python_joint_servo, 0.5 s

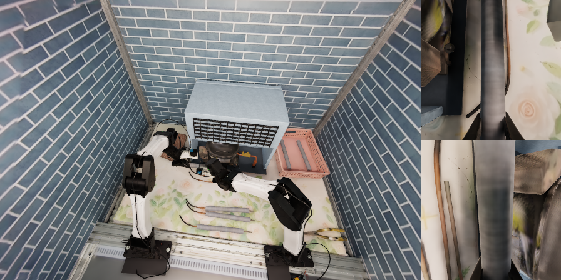R joints 49 111 72 -10 29 -52, 381 8 99, 73 11 -67, 68 -5 73, 20. L joints -6 123 98 -67 36 90, 393 168 98, -8 -58 -81, -99 10 3, 20. Camera -92 29 906, 64 3 -77, 4 -100 0
right.servo_j([0.857, 1.938, 1.253, -0.167, 0.504, -0.902])
right.gripper.move(0.020)
left.servo_j([-0.096, 2.142, 1.713, -1.166, 0.634, 1.571])
left.gripper.move(0.020)

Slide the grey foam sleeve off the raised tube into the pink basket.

right.servo_j([0.852, 1.927, 1.240, -0.161, 0.501, -0.907])
right.gripper.move(0.014)
left.servo_j([-0.092, 2.135, 1.712, -1.164, 0.634, 1.576])
left.gripper.move(0.040)
